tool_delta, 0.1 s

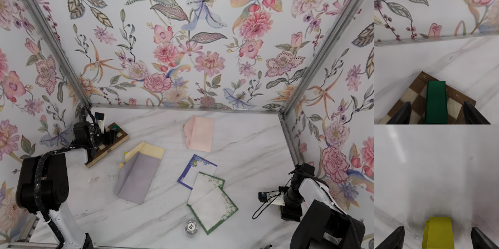R 407 840 233, 10 99 -4, 22 2 98, 80. L -369 773 578, 18 47 86, 98 -2 -19, 64. Camera 861, 1 78 62, 100 -1 0

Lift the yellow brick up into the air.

R500500500500500500501 L522500492500504502499
